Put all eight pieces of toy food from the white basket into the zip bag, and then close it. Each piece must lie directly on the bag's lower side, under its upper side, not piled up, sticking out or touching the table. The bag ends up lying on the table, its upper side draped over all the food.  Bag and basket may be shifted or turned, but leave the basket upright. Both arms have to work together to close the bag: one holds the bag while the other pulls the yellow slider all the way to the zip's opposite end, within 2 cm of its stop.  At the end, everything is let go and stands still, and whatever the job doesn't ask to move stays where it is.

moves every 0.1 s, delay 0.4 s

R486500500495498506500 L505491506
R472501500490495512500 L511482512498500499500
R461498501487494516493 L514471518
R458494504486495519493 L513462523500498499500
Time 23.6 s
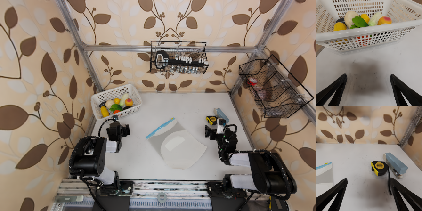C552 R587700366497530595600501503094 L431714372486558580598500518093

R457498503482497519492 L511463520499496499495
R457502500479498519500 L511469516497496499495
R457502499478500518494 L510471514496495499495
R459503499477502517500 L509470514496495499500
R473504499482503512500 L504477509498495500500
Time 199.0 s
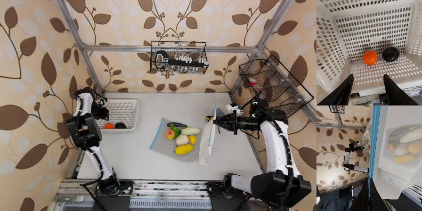C552 R564647338415541532538591484003 L407696376508600506598493481064

L501508499498499497500
L501502499
hold
hold
hold
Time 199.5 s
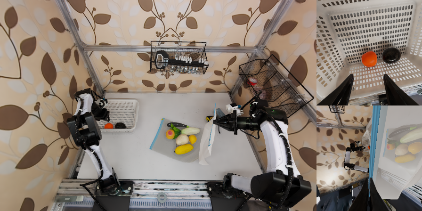C552 R564647338415541532538591484003 L407700376512599503598489482064

hold
L501502499497495502500
L503504500495490505500
L504507500493487507500
L503508500492485509500
L503508499491484510500
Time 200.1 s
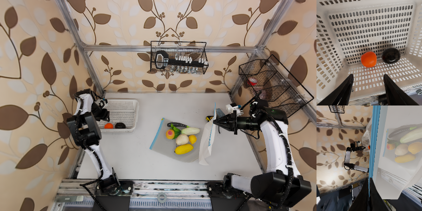C552 R564647338415541532538591484003 L407700376512599503598488484064

L500507498491483510500
L498513498493487509500
L496518498496492507500
L496524498498496505500
L497528498499499504500
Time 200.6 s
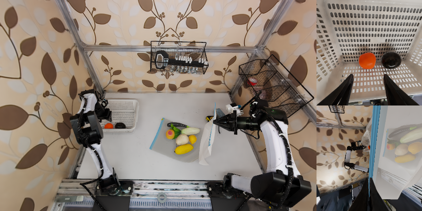C552 R564647338415541532538591484003 L410704376506600496600494502064

L497524501500500504500
L496521504501501504500
L496518504501501504500
L496516503500501504500
L497514502500501504500
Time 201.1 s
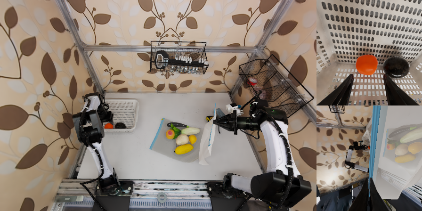C552 R564647338415541532538591484003 L411712374505600492599495509064

L497510501500501504500
L497509500499501504500
L497509500499501504500
L497511500499501504500
L498509499499501503500
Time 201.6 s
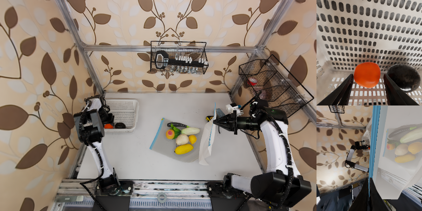C552 R564647338415541532538591484003 L410718375505600494599496510064

L498508499499501503500
L498506499499501503500
L498505499499501503495
L498504499498501503495
L498503499498501503493
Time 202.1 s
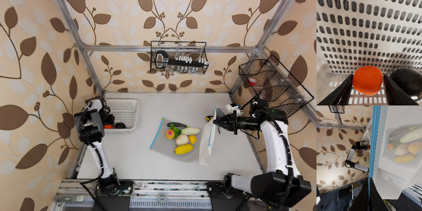C552 R564647338415541532538591484003 L410720375504600494599496510064

L498503499498501503493
L498502499499501503493
L498501499499501503493
L498501499499500503493
L498501499499500502495
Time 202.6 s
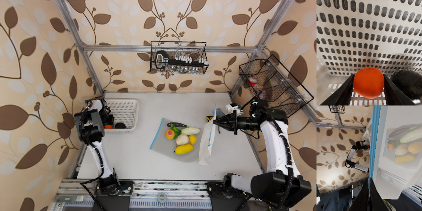C552 R564647338415541532538591484003 L410721375504600494599496510057

L499501499500500501495
L499501499500500500506
hold
hold
hold
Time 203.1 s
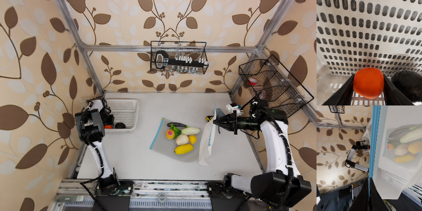C552 R564647338415541532538591484003 L410721375501600493600499509055

L500483500
L500465501
L501441502504503501500
L503423503510506503500
L511412499514511504500
L510428497512509503500
L514427499513512504500
L525436494511516503500
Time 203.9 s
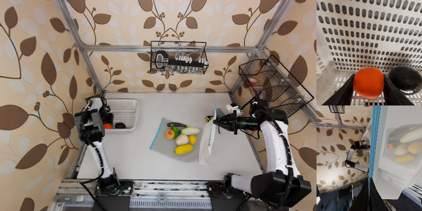C552 R564647338415541532538591484003 L409713376500600494600500508055

L536434490511521504500
L544441488510524503500
L545451486509524502500
L536466487506520502500
L536480485503519501500
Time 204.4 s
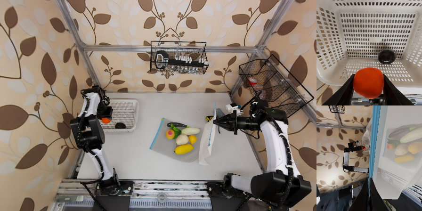C552 R564647338415541532538591484003 L416691375496600506600504493055

L537488483502520501500
L535490484502518501500
L538491485502519500500
L538492486503519500500
L534495487502518500500
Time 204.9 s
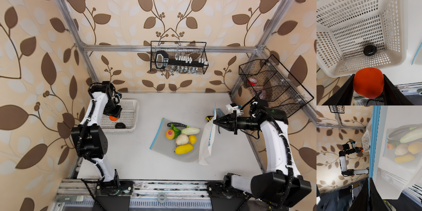C552 R564647338415541532538591484003 L433681370497599512594507466055

L536497487502519500500
L536498489503519499500
L534498490503518499500
L536498491503519499500
L538498491503519499500
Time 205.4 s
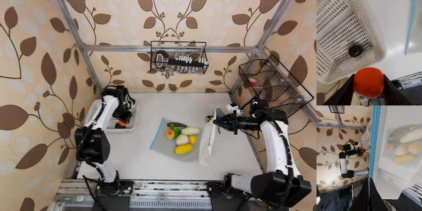C552 R564647338415541532538591484003 L449684363498600508582506444055

L535499492503518498500
L536501490502518498500
L537503490502519499500
L534504492501517499500
L537506491500518499500
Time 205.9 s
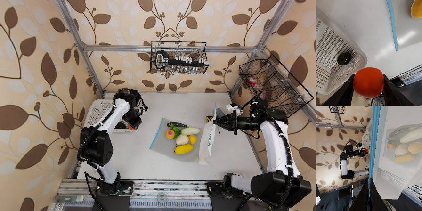C552 R564647338415541532538591484003 L464688357498600505566505425055

L538509491499518499500
L536510492499517499500
L538509491499518499500
L540508491499519499500
L540507492499518499500
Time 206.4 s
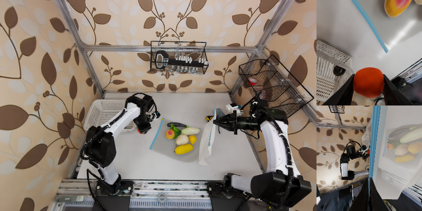C552 R564647338415541532538591484003 L477691352497600504547505412055

L543505493500518499500
L544503494501518498500
L544503493500518498500
L544504492500518499500
L545505492499517499500
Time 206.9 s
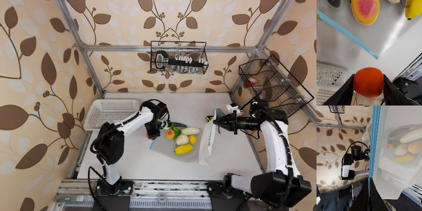C552 R564647338415541532538591484003 L491698346494600500525501403055

L545506491499517499500
L532502493499513499500
L521511494499510499500
L514519496499508499500
L513523499500506499500
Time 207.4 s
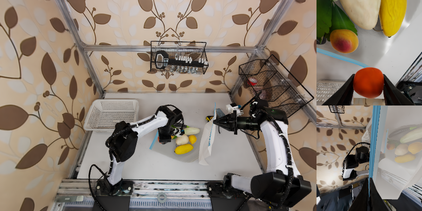C552 R564647338415541532538591484003 L509703342493600500502500400055

L510528499499505499500
L507525499500503498500
L506520500500502497500
L506515502501502497500
L507511502501502497500
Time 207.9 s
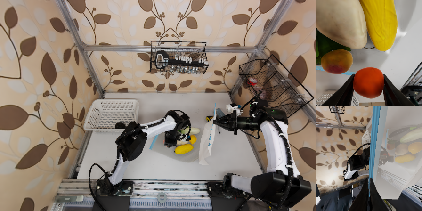C552 R564647338415541532538591484003 L515712340491600500493499400055

L509508502500502497500
L510505500
L512504500
L512501500
L514498501
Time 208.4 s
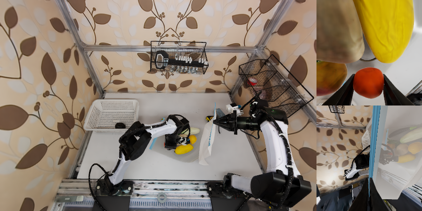C552 R564647338415541532538591484003 L515719340491600500492499400055

L516497501500501497500
L515496501500501497500
L511496500
L508495500
L507495500
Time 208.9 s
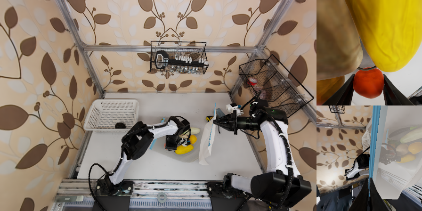C552 R564647339415541532538591485003 L517721339491600500491499400055

L507495500
L507495500
L506495500
L504497499
L502498498
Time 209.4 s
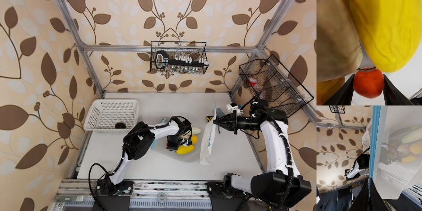C552 R564647339415541532538591485003 L518722340491600500490499400055

L500499498
L500500498
hold
hold
hold
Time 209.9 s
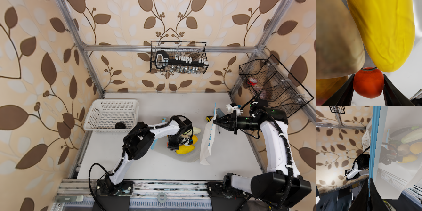C552 R564647339415541532538591485003 L520721340493600500490500400055

hold
L500500500500500500518
L500500500501500500518
L500500500500500500511
hold
hold
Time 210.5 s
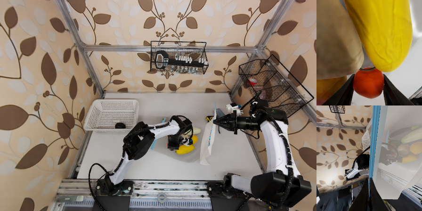C552 R564647339415541532538591485003 L520721339493600500490499400062

hold
L500488501
L501476501
L500461502501498500500
L497452501501497500500
L477452506502490500500
L458452512503483500500
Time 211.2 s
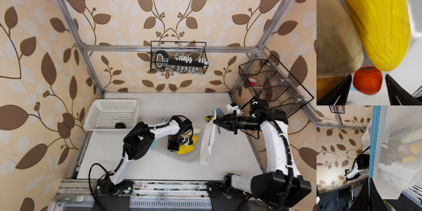C552 R564647339415541532538591485003 L520718340493600500490499400072

L448459515503479500505
L445466518504478500505
L451478515503480501500
L454484512503482501500
L454484514504481501500
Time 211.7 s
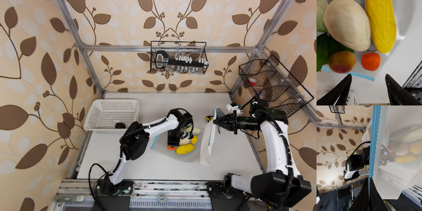C552 R564647339415541532538591485003 L514704343494600501503501400075

L457483514505482500500
L457480515506482500500
L457481515506481500500
L460483513505483501500
L458484513505482501506
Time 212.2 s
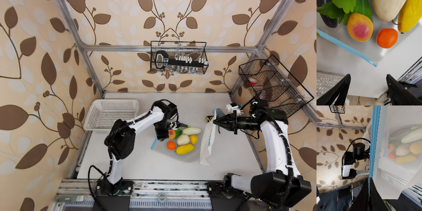C552 R564647339415541532538591485003 L497699350494600500528501404077

L456483512505481501506
L460484510505483501500
L458483511505482502500
L457483511505481502500
L461484510504483502500
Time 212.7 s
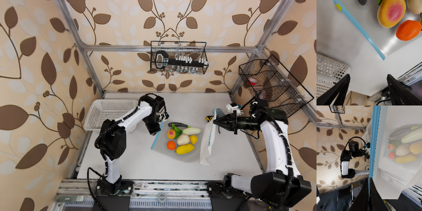C552 R564647339415541532538591485003 L484694357495600502550504413082

L459482512505482502500
L459478514507482502500
L463478514507483501500
L461477515507482502506
L459477515507481502506
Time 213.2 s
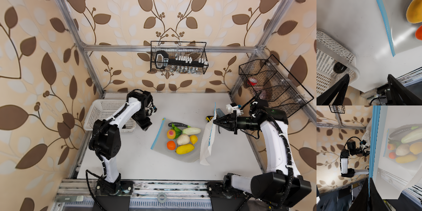C552 R564647339415541532538591485003 L469691362493600501569505428082

L463480513507483502500
L459487513505482503500
L457493513504481504500
L463494512503483503500
L463507512502482504500
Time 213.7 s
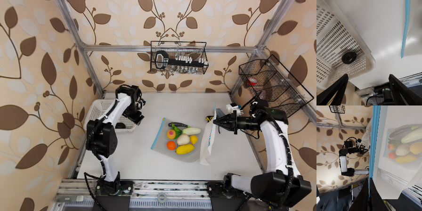C552 R564647339415541532538591485003 L455686368493600505584508446088

L465517511500482504500
L467520511500483504500
L472525509499486504500
L480525507500489504500
L486524504500492504500
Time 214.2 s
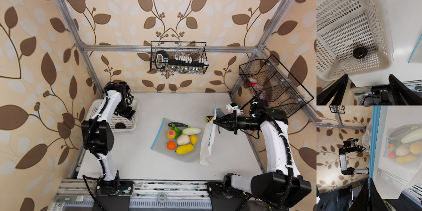C552 R564647339415541532538591485003 L442686372491600504594510466088

L488521504500494504500
L487518504500494504500
L487516504500495504500
L487515502500495504500
L488514502500496504500
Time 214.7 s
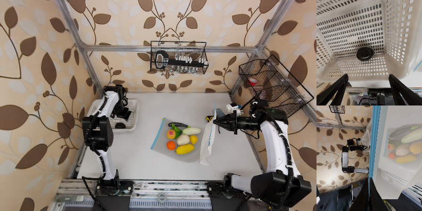C552 R564647339415541532538591485003 L437694374489599499597510478088

L488513501500496503500
L488513501500496503500
L489511500500497503500
L490509500500498503500
L492506500500498503500
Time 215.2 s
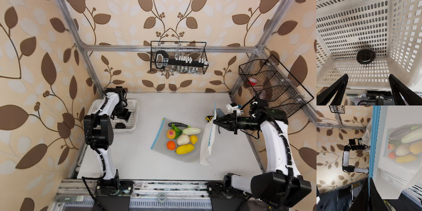C552 R564647339415541532538591485003 L435698375489599498598511482088

L492505500500499503500
L492505499500499503500
L492505499500499503500
L493504499500499503500
L494502500
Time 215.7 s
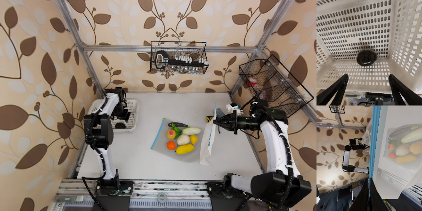C552 R564647339415541532538591485003 L434699375489599498598511484088

L497500501
hold
hold
hold
hold
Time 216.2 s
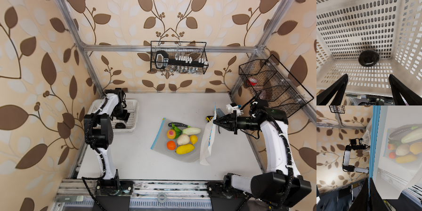C552 R564647339415541532538591485003 L432701375486599498598514485088

L499502500501495497500
L498504500501489494500
L498505500502485492500
L500505501502483490500
L503506502502483489500
L504506503503483488500
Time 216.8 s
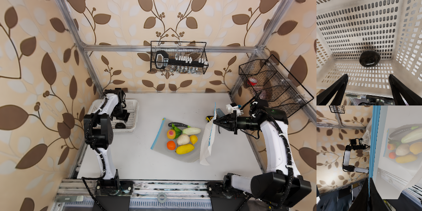C552 R564647339415541532538591485003 L431701375486599498598514489088

L505515502502488491500
L506523501501493493500
L508528502501497495500
L507528505502499496500
L506523506503499497500
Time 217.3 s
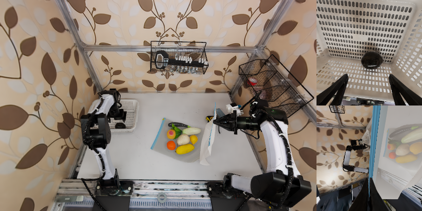C552 R564647339415541532538591485003 L428704375495600498599506510088

L506518507503500497500
L506515507503500497500
L506513507503500497500
L506512505502500497500
L506508504501500497500
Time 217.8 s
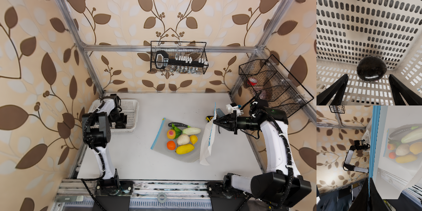C552 R564647339415541532538591485003 L429714373496600497599504513088

L506507503501501497500
L506508502501501497500
L506510501501501497500
L506507502500501497500
L506505502501501497500
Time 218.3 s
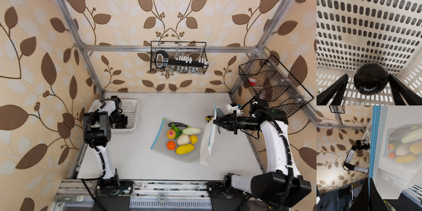C552 R564647339415541532538591485003 L429718375496600498599504513088

L506504503501501497500
L506502503501501497495
L506501502501501497495
L506501501500501497493
L506501501500501497493
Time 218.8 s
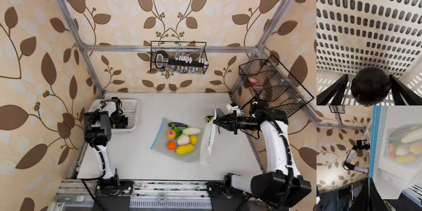C552 R564647339415541532538591485003 L429721375496600498599504513088

L506501500500501497493
L505500501500501498493
L504500501500501498493
L502500500500501499493
L502500500500501499493
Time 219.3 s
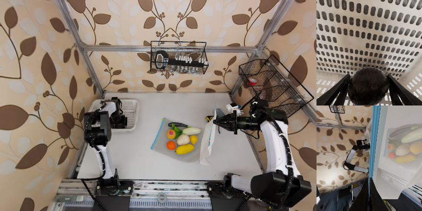C552 R564647339415541532538591485003 L429721375497600499599503513076

L502500501500500499493
L501500500500500500495
L500500500500500500506
hold
hold
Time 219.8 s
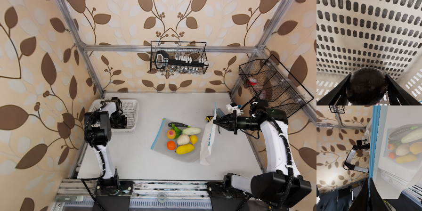C552 R564647339415541532538591485003 L430721375499600499599501513070

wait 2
L500483501
L500466501
L502444501503506501500
L503428500506511501500
L509421493508517501500
L514418490509522502500
L522429486507525502500
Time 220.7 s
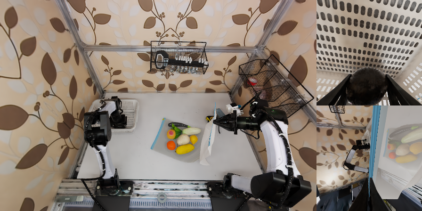C552 R564647339415541532538591485003 L430717376499600499599501513070

L526441483505527502500
L529456479503527502500
L530465478502527502500
L532471479503527502500
L533476480503527501500
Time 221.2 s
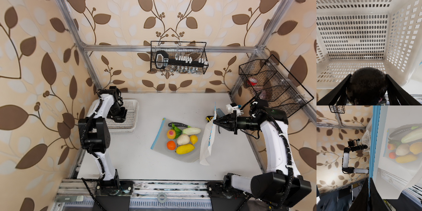C552 R564647339415541532538591485003 L436692374499600508599502488070

L534482480503527501500
L534488478502527501500
L535495476500526501500
L536498476500526501500
L536501477500526501500
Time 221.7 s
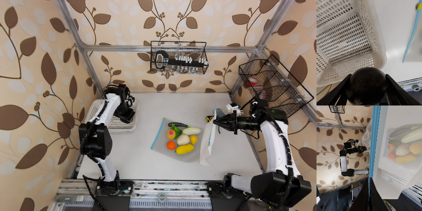C552 R564647338415541532538591485003 L451685368500600508589503454070

L536502478501526501500
L523498486503518500500
L523498489504517499500
L526499489504519499500
L521497492504515499500
